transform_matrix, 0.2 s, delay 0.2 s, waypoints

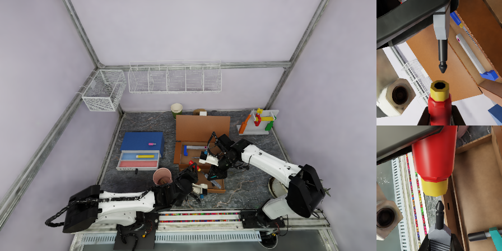R 165 -51 140, -29 60 -75, 85 -20 -49, 20. L 201 29 188, 87 -42 -25, 2 55 -83, 20. Camera -115 52 888, 63 0 -77, -1 -100 -1
right matrix: 0.440 0.850 -0.288 0.165 0.778 -0.201 0.596 -0.051 0.449 -0.486 -0.750 0.140; gripper: 0.020
left matrix: -0.489 0.023 0.872 0.201 -0.722 0.551 -0.419 0.029 -0.490 -0.834 -0.252 0.188; gripper: 0.020

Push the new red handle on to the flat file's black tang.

right matrix: 0.421 0.863 -0.281 0.168 0.778 -0.184 0.601 -0.046 0.467 -0.471 -0.748 0.146; gripper: 0.000
left matrix: -0.486 0.021 0.874 0.201 -0.723 0.553 -0.415 0.029 -0.492 -0.833 -0.253 0.188; gripper: 0.000
